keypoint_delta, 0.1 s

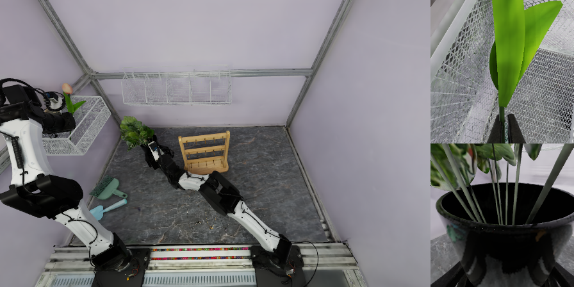R -325 664 499, -66 4 75, 75 -1 66, 79. L -609 464 485, -24 74 63, 95 4 31, 4. Camera 791, 0 77 64, 100 0 0

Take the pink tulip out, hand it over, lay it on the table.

R500495501531496528469497472 L500500500496500499504500502
